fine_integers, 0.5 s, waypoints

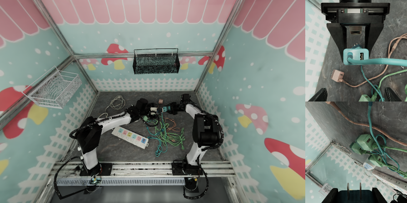R 415 -190 118, 31 79 -53, -79 -9 -60, 41. L 381 -116 155, 44 -76 -48, -79 -8 -61, 69. Camera -58 -76 795, 63 0 -77, -1 -100 0
41525,-18979,11815,-17912,11696,2370,4053,38091,-11552,15467,16054,-20246,15226,6881

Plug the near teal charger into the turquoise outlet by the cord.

41531,-19009,11775,-17926,11721,2356,0,39982,-15446,13687,16146,-20195,15302,6906
